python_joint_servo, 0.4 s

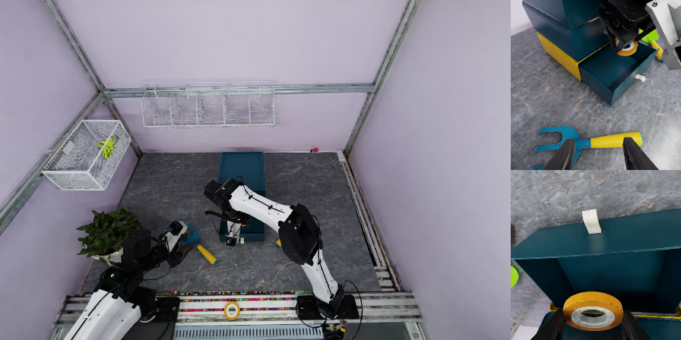R joints 52 121 107 -76 15 -117, 289 -11 110, 20 -16 -97, 23 97 -11, 53. L joints -15 26 18 -26 25 16, 194 173 140, 60 -61 -51, -71 -70 0, 45. Camera -115 -65 899, 64 0 -77, -1 -100 -1
right.servo_j([0.900, 2.119, 1.868, -1.322, 0.263, -2.039])
right.gripper.move(0.053)
left.servo_j([-0.258, 0.453, 0.315, -0.458, 0.444, 0.284])
left.gripper.move(0.045)

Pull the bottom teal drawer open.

right.servo_j([0.900, 2.153, 1.782, -1.215, 0.260, -2.039])
right.gripper.move(0.011)
left.servo_j([-0.258, 0.453, 0.315, -0.458, 0.438, 0.284])
left.gripper.move(0.046)
